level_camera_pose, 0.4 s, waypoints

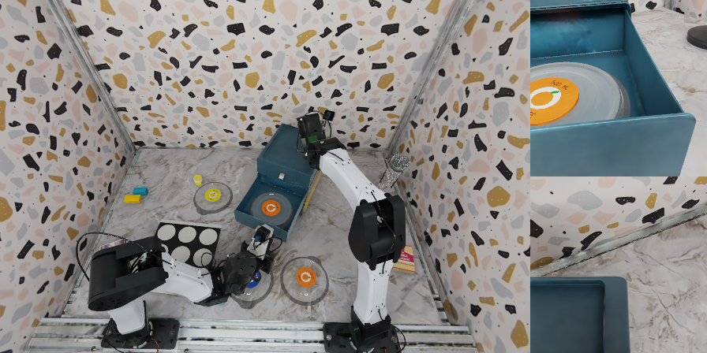R 197 630 665, 37 58 73, 90 -1 -44, 14. L 20 746 379, 54 21 82, 83 1 -55, 0. Camera 866, 0 77 64, 100 0 0
R549658416537558573590499456014 L505687345554521582583501445000

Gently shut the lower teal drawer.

R549659416536560572590498456000 L508686350554519582583500445000
